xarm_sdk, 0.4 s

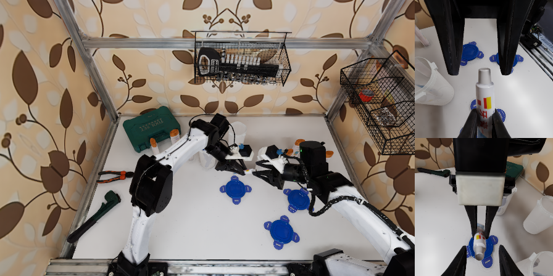R 288 -104 212, 38 82 -42, 91 -40 3, 38. L 305 -58 171, -34 -74 -57, -91 42 -1, 16. Camera -119 61 887, 63 1 -78, 0 -100 -1
right.set_servo_cartesian([288.0, -104.4, 212.0, 175.8, -65.0, 69.9])
right.set_gripper_position(342)
left.set_servo_cartesian([305.2, -58.1, 170.6, -179.5, -55.0, -115.4])
left.set_gripper_position(144)

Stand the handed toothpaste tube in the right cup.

right.set_servo_cartesian([293.5, -93.5, 192.9, 180.2, -63.5, 64.8])
right.set_gripper_position(221)
left.set_gripper_position(102)
